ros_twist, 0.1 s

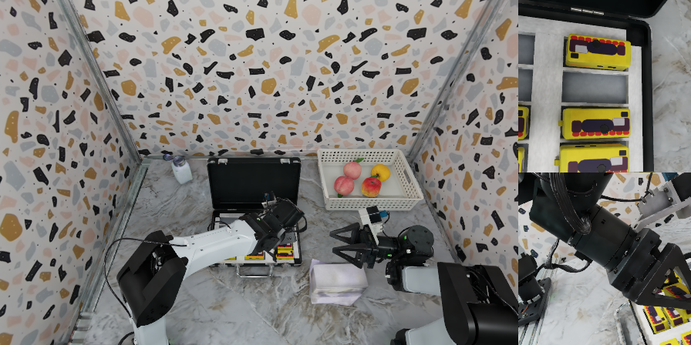R 244 -152 198, 11 99 0, 93 -11 -35, 59. L 327 -9 113, 57 -19 -80, 5 -96 26, 60. Camera -126 47 873, 67 0 -74, 1 -100 0

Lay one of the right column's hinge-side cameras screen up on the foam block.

right_twist: {linear: {x: -0.012, y: 0.096, z: -0.007}, angular: {x: 0.06, y: 0.00, z: 0.09}}
right_gripper: {position: 0.060}
left_twist: {linear: {x: -0.083, y: 0.033, z: 0.064}, angular: {x: -1.06, y: 0.28, z: 0.16}}
left_gripper: {position: 0.047}
